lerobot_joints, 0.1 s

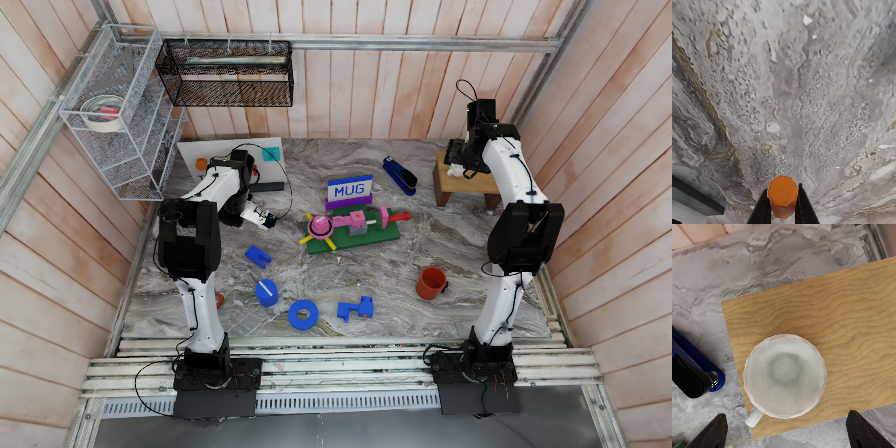R joints -1 118 112 -54 8 14, 510 -342 179, 48 -15 -86, -31 -95 0, 76. L joints -5 117 89 -56 -14 100, 408 310 53, 11 25 -96, -96 26 -4, 15. Camera -180 50 950, 54 -3 -84, -3 -100 2
{"right_j1.pos": -1.4, "right_j2.pos": 117.6, "right_j3.pos": 112.3, "right_j4.pos": -54.4, "right_j5.pos": 8.1, "right_j6.pos": 14.0, "right_grip.pos": 81, "left_j1.pos": -5.2, "left_j2.pos": 117.4, "left_j3.pos": 88.7, "left_j4.pos": -56.4, "left_j5.pos": -14.5, "left_j6.pos": 99.9, "left_grip.pos": 16}

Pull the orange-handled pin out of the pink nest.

{"right_j1.pos": -1.4, "right_j2.pos": 117.6, "right_j3.pos": 112.3, "right_j4.pos": -54.4, "right_j5.pos": 8.1, "right_j6.pos": 14.0, "right_grip.pos": 82, "left_j1.pos": -5.2, "left_j2.pos": 118.9, "left_j3.pos": 88.3, "left_j4.pos": -58.2, "left_j5.pos": -14.1, "left_j6.pos": 99.9, "left_grip.pos": 0}
